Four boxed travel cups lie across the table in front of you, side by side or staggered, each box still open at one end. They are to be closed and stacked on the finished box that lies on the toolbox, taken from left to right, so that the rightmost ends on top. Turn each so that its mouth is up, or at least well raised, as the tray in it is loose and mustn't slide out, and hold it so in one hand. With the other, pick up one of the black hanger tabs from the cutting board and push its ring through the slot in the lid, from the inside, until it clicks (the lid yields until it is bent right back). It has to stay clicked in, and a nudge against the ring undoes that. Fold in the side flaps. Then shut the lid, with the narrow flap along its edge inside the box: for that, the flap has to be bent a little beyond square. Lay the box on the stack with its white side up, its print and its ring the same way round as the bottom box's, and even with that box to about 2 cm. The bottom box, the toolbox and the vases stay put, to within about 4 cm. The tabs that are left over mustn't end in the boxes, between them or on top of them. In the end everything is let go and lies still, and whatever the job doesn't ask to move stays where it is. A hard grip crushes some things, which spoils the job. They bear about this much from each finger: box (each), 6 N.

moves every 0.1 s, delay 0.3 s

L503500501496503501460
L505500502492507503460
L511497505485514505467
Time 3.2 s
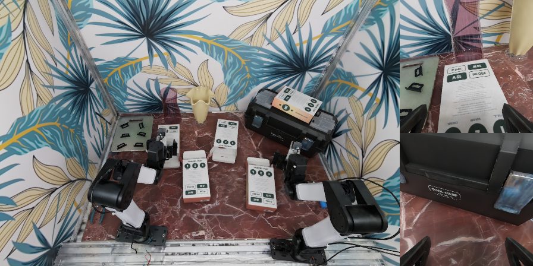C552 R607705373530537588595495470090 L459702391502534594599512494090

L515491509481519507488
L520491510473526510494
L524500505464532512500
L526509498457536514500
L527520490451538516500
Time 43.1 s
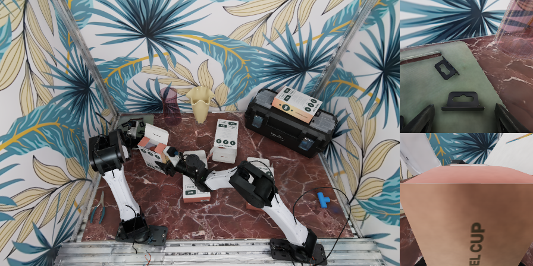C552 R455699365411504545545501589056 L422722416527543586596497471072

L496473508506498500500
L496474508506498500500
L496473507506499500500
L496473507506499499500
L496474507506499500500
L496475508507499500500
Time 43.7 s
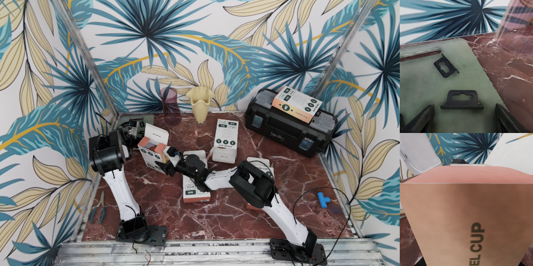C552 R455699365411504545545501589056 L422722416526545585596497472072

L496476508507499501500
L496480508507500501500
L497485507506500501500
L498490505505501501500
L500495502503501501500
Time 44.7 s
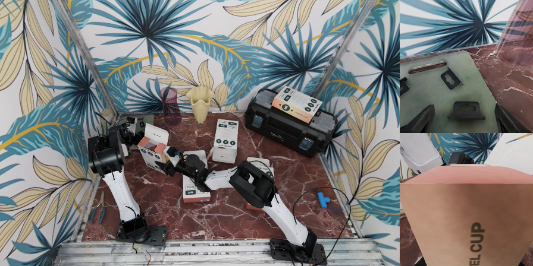C552 R455699365411504545545501589056 L421716418525540588596499473072

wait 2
L500509498
L500516496
L500520495
L501527494
L501533492496500499500
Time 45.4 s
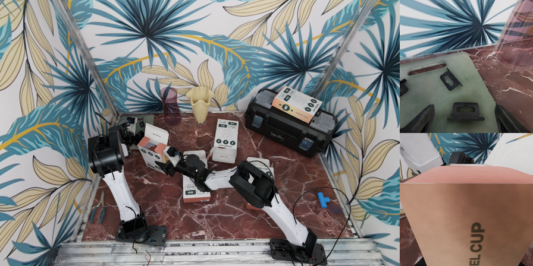C552 R455699365411504545545501589056 L422715418525539588596499473072

L502536491495500499500
L502530491495500499500
L501525492496500499500
L501522492496500499500
L501522492496500499500
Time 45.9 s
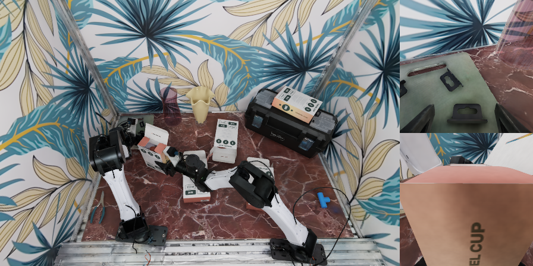C552 R455699365411504545545501589056 L421718419525537589596500472072

L501523491495499499500
L501523491495499499500
L501521492495499499500
L500512496497499500500
L499510496497499500500
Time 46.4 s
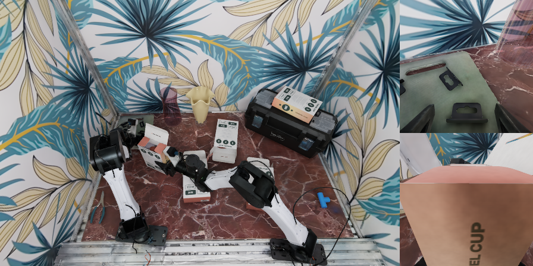C552 R455699365411504545545501589056 L422719418526537589596500472072

L499510496497499500500
L499510496496499499500
L499510496496499499500
L499510496496499499500
L500510496496500499500
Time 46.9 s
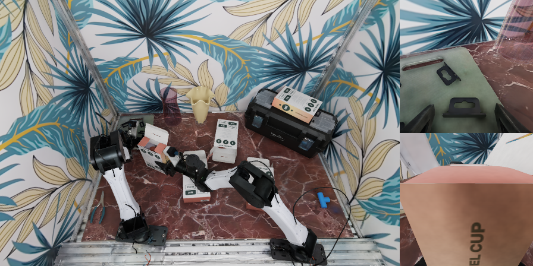C552 R455699365411504545545501589056 L422721418526537589596500472072

L500510496496500499500
L500510496496500499500
L500509496496500499500
L500509497497500499500
L500508497497500499500
L500508497
L500508497497500499500
L500508497497500499500
L500508497497500499500
L500508497497500499500
L500508497
L500508497
L500508497
L500508496497500499500
L500508495497500499500
L499508495497500499500
L499508495497500500500
L499508495497499500500
L499508495497499500500
L499508495497499500472
L499509495497499500472
L498508495497499500484
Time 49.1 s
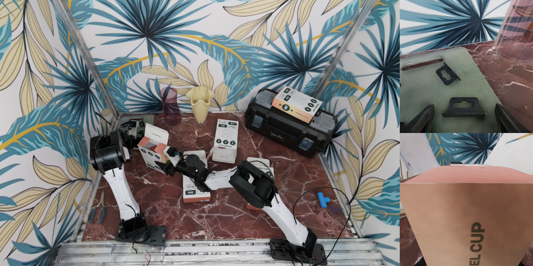C552 R455699365411504545545501589056 L422721418526537589596500472072

L498509495496498500500
L498509496496498500500
L498508496497498500500
L496496499500498501500
L495484502503499502500
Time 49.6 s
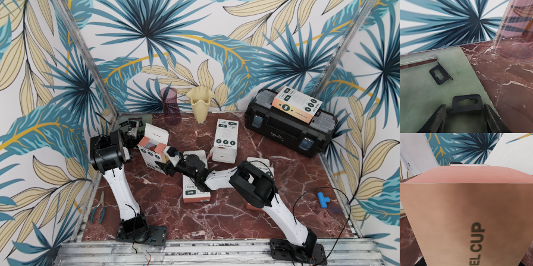C552 R455699365411504545545501589056 L423721417527537589596500471045

L496472498501499503500
L497459493499499503500
L498444484494500503500
L499427481494502503500
L500413477494504505500
L502411472493505506500
L503414467491507507500
L505419462489507507500
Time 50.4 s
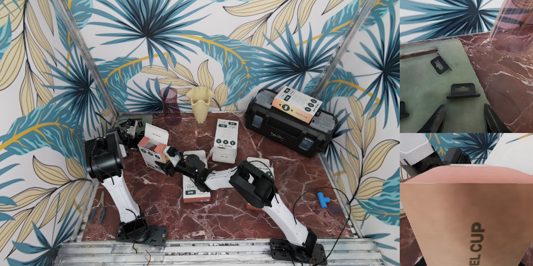C552 R455699365411504545545501589056 L422714410526551582596496472044

L506422457488507507500
L507423454487507507500
L509424451487507508500
L510425450487507508500
L517433450486507509500
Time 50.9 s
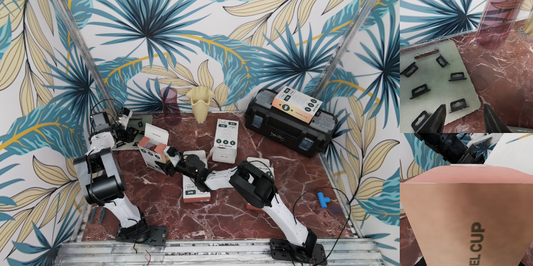C552 R455699365411504545545501589056 L422690397528567569594496466044

L523440452485506509500
L533452456484504510500
L541461461484504511500
L547472466483502512500
L547479470482498512500
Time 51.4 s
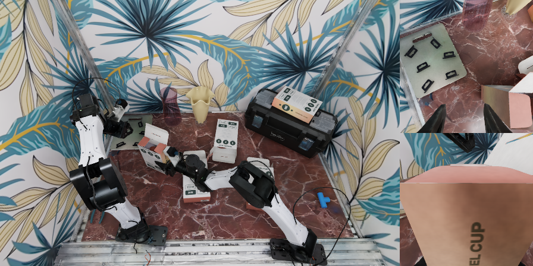C552 R455699365411503545545501589056 L425670381526584548591495459044

L541484477484495512500
L535486482487493511500
L522488490493491509500
L515489497498491506500
L510492501500492504500
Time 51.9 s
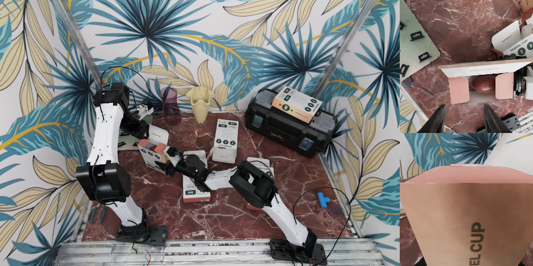C552 R455699365411503545545501589056 L446666370516597518586495450044

L510494505502493503500
L508490505504494501500
L507485503506496500500
L504481502508496499500
L504480502508496499500
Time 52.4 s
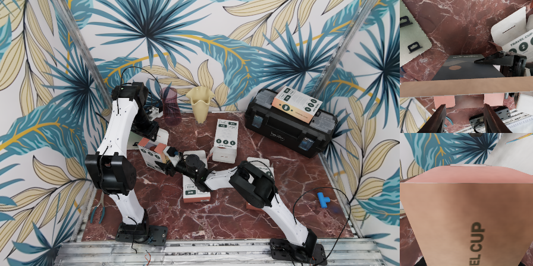C552 R455699365411503545545501589056 L451670370507600506589497454044

L504480502508497498500
L505480502508497498500
L504482501507498498500
L504486499506498498500
L503489498504499499500
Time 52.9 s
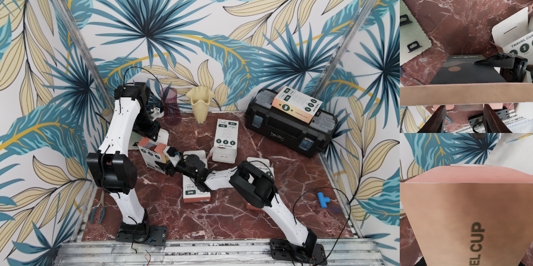C552 R455699365411503545545501589056 L452670370506600506589498455044

L502493498503500499500
L501497500
hold
L501501502
L500502502
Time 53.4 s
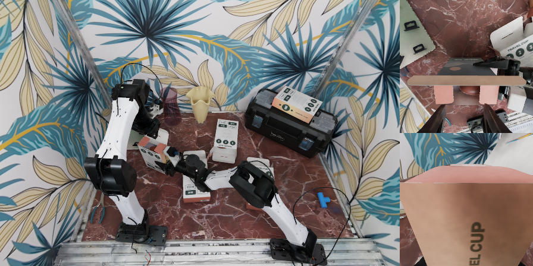C552 R455699365411503545545501589056 L452666370506599512590499457044

L500501502
L500501502
L500501502
L500501502
L500501501
L500501502
L500501502
L494495497503500499500
L488488493506500498500
L479486494509500497500
L470485497512500496500
L458490508517501493500
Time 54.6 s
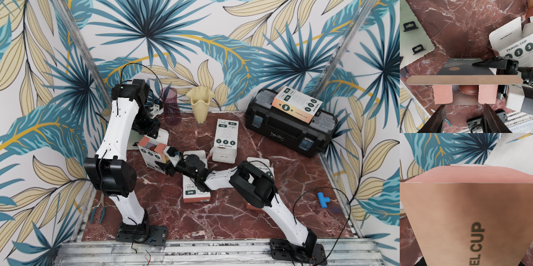C552 R455699365411503545545501589056 L453666370507599512590499457044

L450495519521503491500
L446499527524503491500
L448499532527504491500
L456502534529502493529
L460505534530499495529
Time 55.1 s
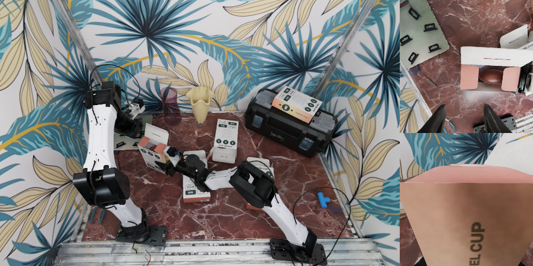C552 R455699365411503545545501589056 L436662369514595526593497462044

L467515534530491499516
L469520536531484502500
L471525537531477504500
L467523540532471505500
L463522542532466506500
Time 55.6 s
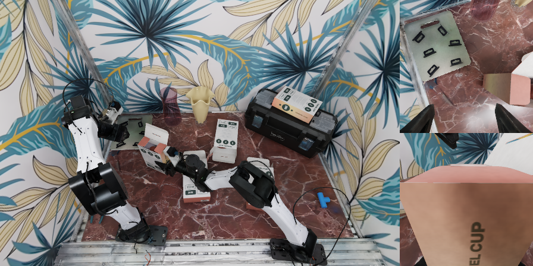C552 R455699365411503545545501589056 L418672376519585550595497469072

L460520542533464507500
L460516542533464508500
L460513540533464508500
L463511536530468507500
L466512529527472506500
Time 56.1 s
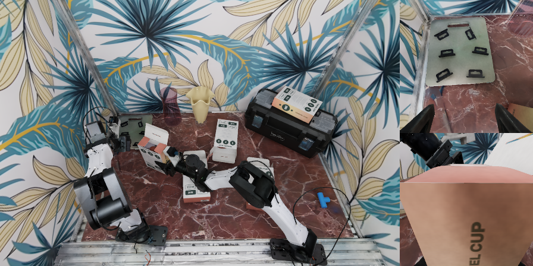C552 R455699365411503545545501589056 L411693383497571570600503502072

L470511523525475506500
L473512520524477506500
L477513517522480506500
L479512514520481506500
L482497510518486505500
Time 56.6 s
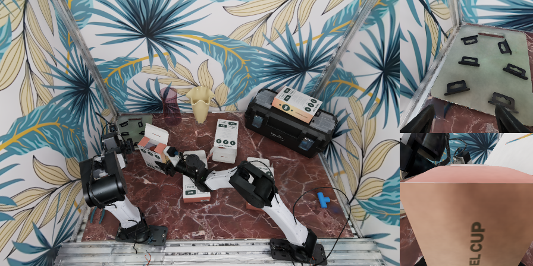C552 R455699365411503545545501589056 L403710391470556577594504533072

L487485507515490505500
L490478504513493504500
L493482502510495503500
L495488501507496502500
L496490500506497502500
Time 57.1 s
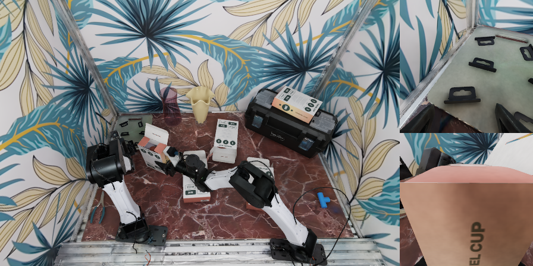C552 R455699365411503545545501589056 L399718395457546578588503547072

L497493499505497501500
L499495499503498501500
L499497500
hold
hold
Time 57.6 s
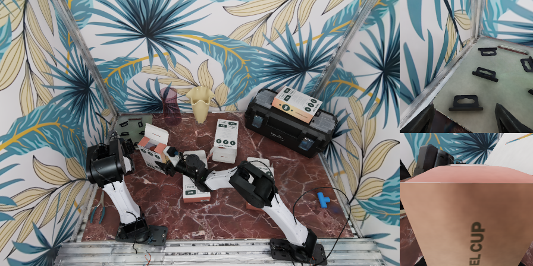C552 R455699365411503545545501589056 L397715395454541579586501550072

hold
hold
L499509503
L498517506
L498521507
L497518508
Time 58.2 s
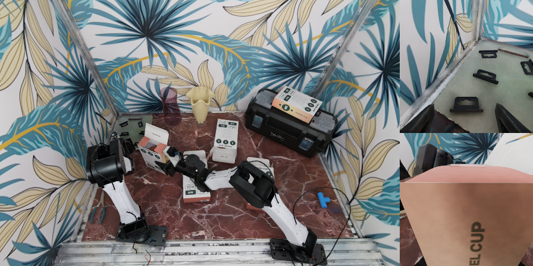C552 R455699365411503545545501589056 L397714395453539579586501551072

L497509509503500501500
L497504510504500501500
L498502508503500501500
L499501505
L499501503
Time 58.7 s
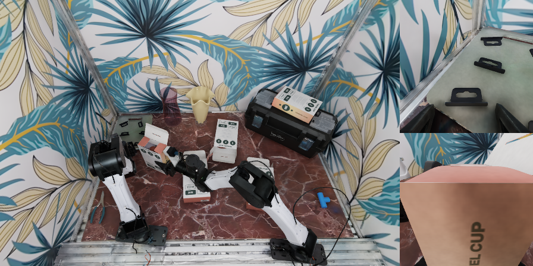C552 R455699365411503545545501589056 L397723396453541578586501551072

L499501503
L499501503
L499501503
L499501503
L500501502
hold
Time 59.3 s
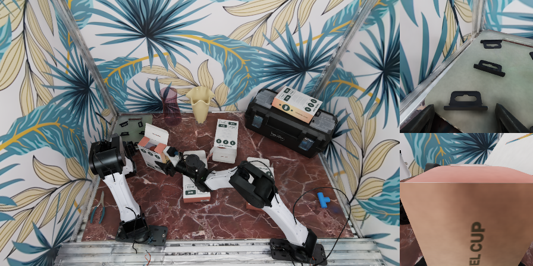C552 R455699365411503545545501589056 L397723397453540579586501551072

hold
hold
L500501501
hold
hold
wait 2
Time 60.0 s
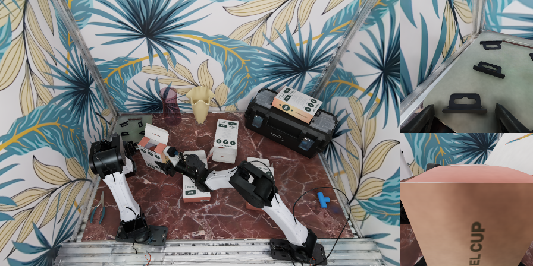C552 R455699365411503545545501589056 L396723398453539579586501551072

hold
L500501500500500500471
L500501500500500500471
L499501500500500500484
L499501500500500500493
L499501500500500500493
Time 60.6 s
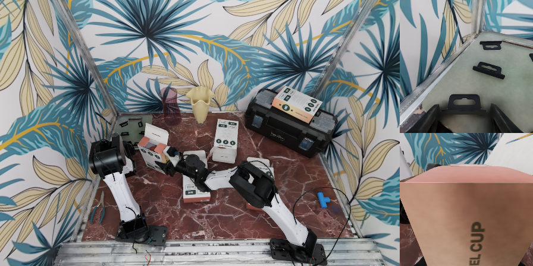C552 R455699365411503545545501589056 L396723398453539579586501551056

L500500499500500500493
L499489502503500501490
L498477506506501502490
L501463503504504502490
L504450501501507502504
L510437495496512501500
L514438488490516500490
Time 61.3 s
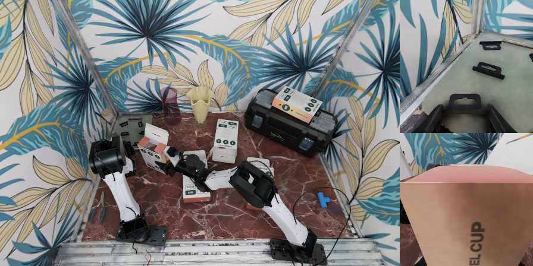C552 R455699365411503545545501589056 L396723398453539579586501551051

L518449481483521499490
L523458478478525498490
L528464475475530497504
L533466472473533497500
L536466469473535496490
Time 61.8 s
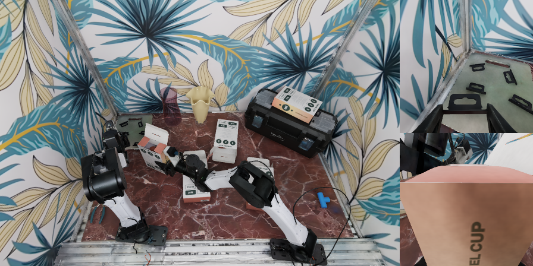C552 R455699365411503545545501589056 L399697397463541584592504538051

L540466466473536496490
L541465463474537495490
L542463460475537495490
L545468459474534495504
L549477457472531495500
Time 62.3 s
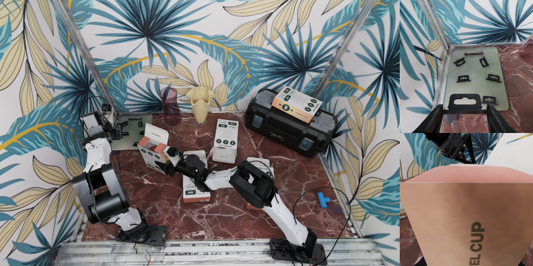C552 R455699365411503545545501589056 L406677392492562578599511501051

L553490456472524496490
L555496457473518497490
L557501457474512499490
L553502459475506503504
L551504461476502505490
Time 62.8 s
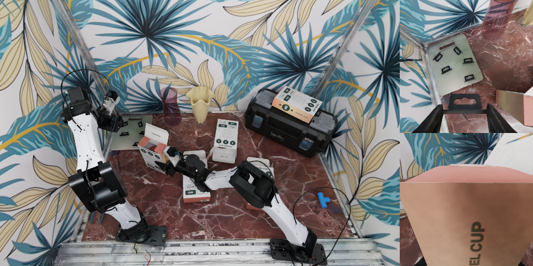C552 R455699365411503545545501589056 L418661384515580558594507465051

L549504463476498507493
L542503466478496508493
L536503469479494508493
L524506476483493507490
L515508483486492505490
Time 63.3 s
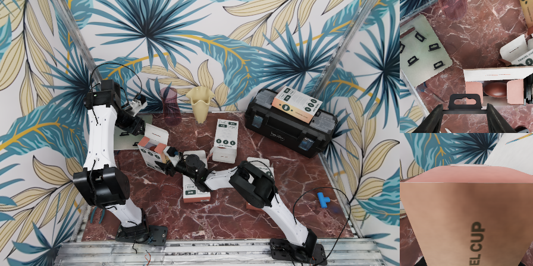C552 R455699365411503545545501589056 L442661375516593532587501451051

L508511490489493504490
L507511496492494503504
L504506496495496502500
L503500494497497501490
L500497493498497500490
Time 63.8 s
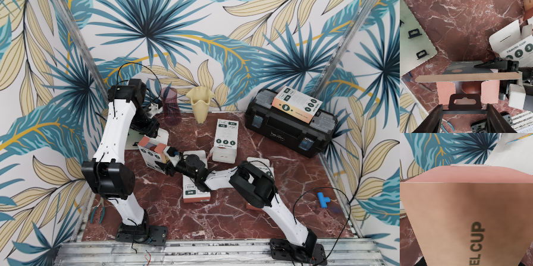C552 R455699365411503545545501589056 L452665371508598516589500454051

L500496493
L500496493
L500496493499499500504
L500497494
L500498495499500500490
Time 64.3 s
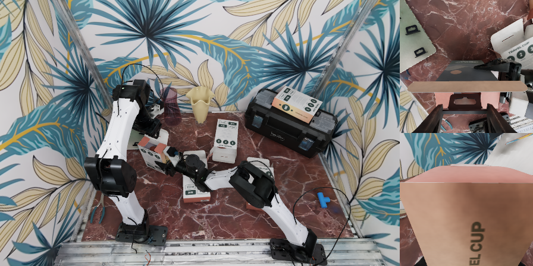C552 R455699365411503545545501589056 L453667371506599513590500456051

L501498496
L501498498
L501497499501500500504
L500497500
L500497500501500500490
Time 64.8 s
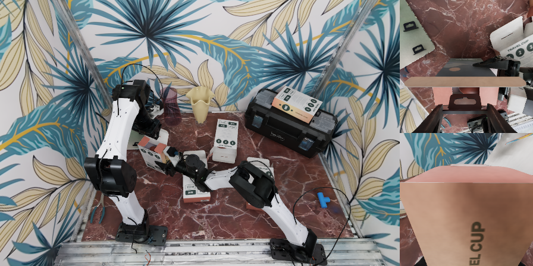C552 R455699365411503545545501589056 L453667370506599512590500456051

L500498500
hold
L500499499501500500504
hold
L501501502500500500490
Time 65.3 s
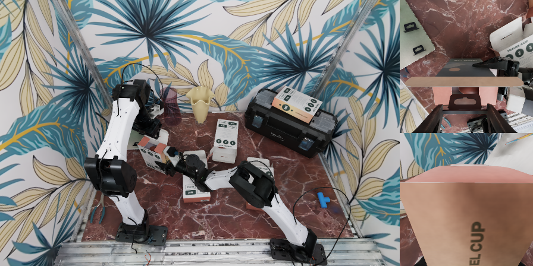C552 R455699365411503545545501589056 L453666370506599512590500456051

L502504504
L503507507498501500490
L504509510
L504511512497501500504
L504514513496501500500
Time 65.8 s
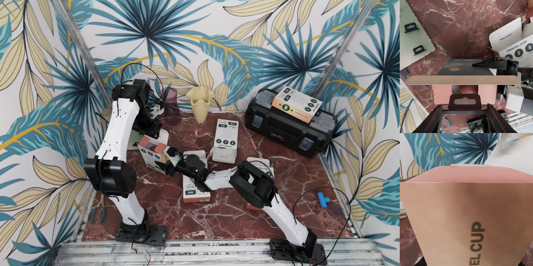C552 R455699365411503545545501589056 L453666370506599513590500456051

L503512511496501500490
L502510508497501500490
L501507506
L501507504498500500504
L501507504
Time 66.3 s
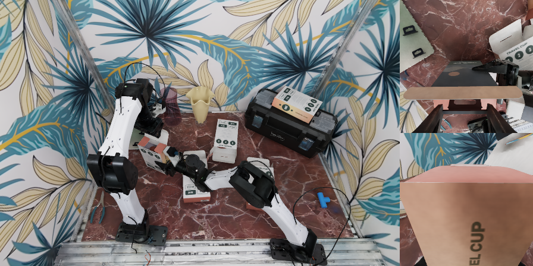C552 R455699365411503545545501589056 L454667373506599511590499455051

L501507504497500500490
L501507504
L500505503
L500502500499500500504
hold
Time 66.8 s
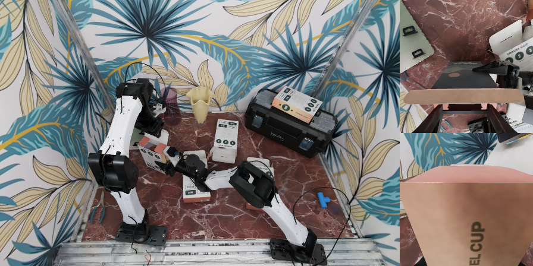C552 R455699365411503545545501589056 L455668373506599511589499455051

L500499500501500500490
hold
L501500502
L502501503500501500504
L503502506500501500490
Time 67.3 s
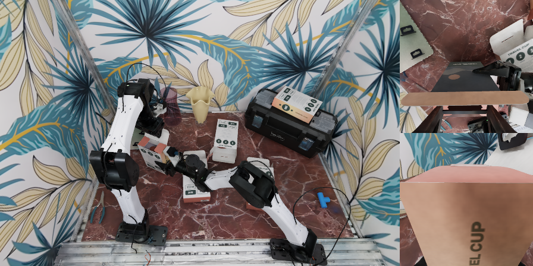C552 R455699365411503545545501589056 L455669374506599509589499455051

L503503508500501500493
L504504508499501500493
L504505508499501500493
L504504508
L503504508
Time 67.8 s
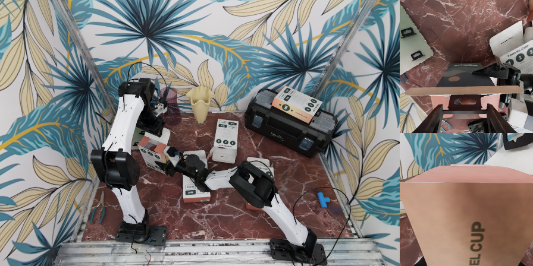C552 R455699365411503545545501589056 L455669375506599509589499455051

L503504508
L503505508499501500490
L503506506
L502508505498501500490
L501509504498501500504
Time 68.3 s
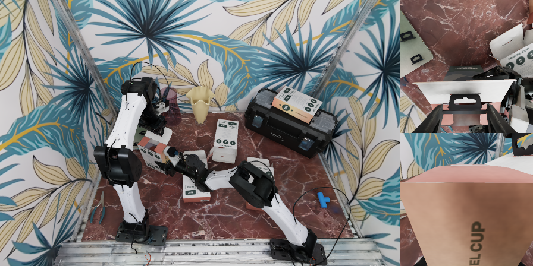C552 R455699365411503546546501589056 L456670378506599508589498454051

L501511504497501500500
L501509504498500500490
L501507503
L501504502
L501504502499501500504
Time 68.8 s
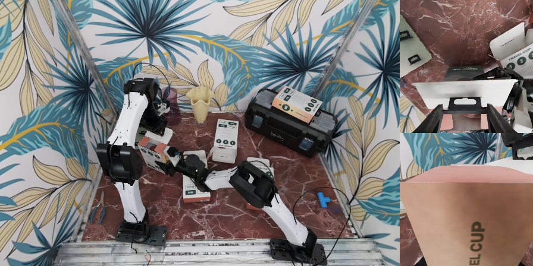C552 R455699365411503546546501589056 L457673379506600506589497454051

L501504501
L501504501499501500490
L501503501
L501502501
L500502501500500500504
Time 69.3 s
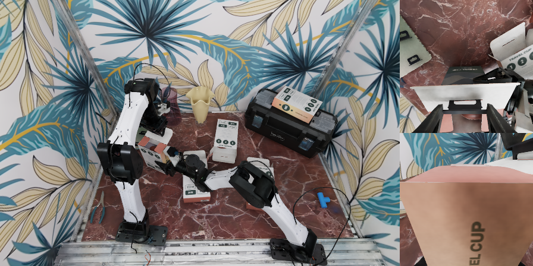C552 R455699365411503546546501589056 L457673379506600505589497454051

hold
L500500500500500500490
hold
L501503501502500499490
L502505502503500498490
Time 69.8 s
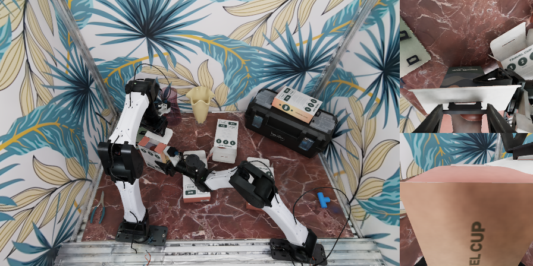C552 R455699365411503546546501589056 L457674379506600505589497454051

L503506503505500498504
L503501503507500497500
L502499502506500498514
L502499502504500498511
L501499502503500499507
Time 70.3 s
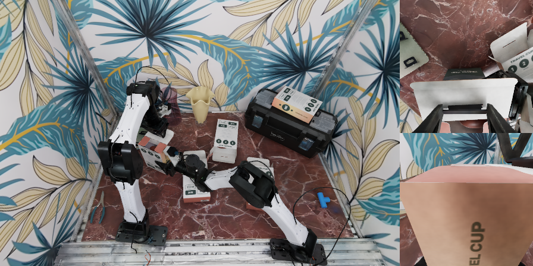C552 R455699365411503546546501589056 L457677380507600505588497453051

L501496500
L501496499
L501496499
L500490498501498500500
L500484498501496501500
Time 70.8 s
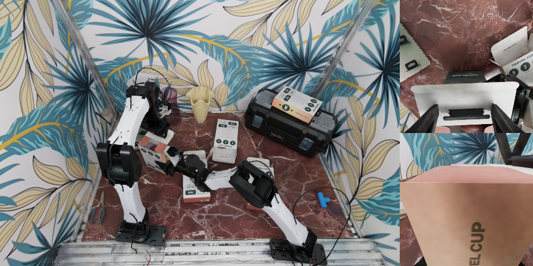C552 R455699365411503546546501589056 L458677380507599508588497453062

L500485498501496501500
L499488498501497501500
L497495496499498502500
L497496496499498502500
L497496496
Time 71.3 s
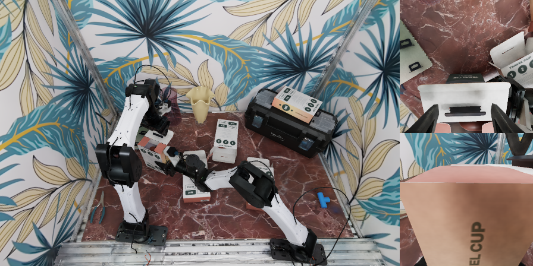C552 R455699364411503545545501589056 L458674381508599512589498454062

L497496497
L497496498
L498496499
L499497500
hold
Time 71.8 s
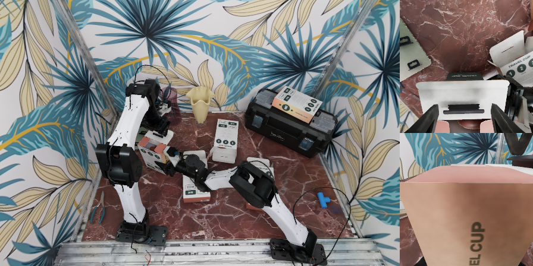C552 R455699364411503545545501589056 L458674380507599511589498455062

hold
hold
hold
L500500500500500499470
L500500500500500500470
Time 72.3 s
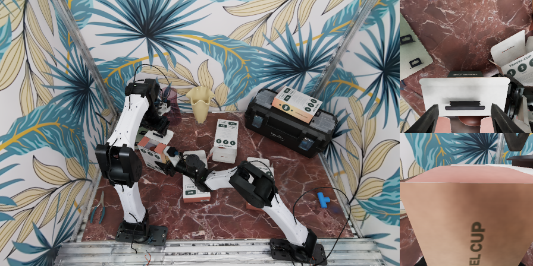C552 R455699364411503545545501589056 L458673380506599511590499456062

L500500500500500500483
hold
hold
hold
hold
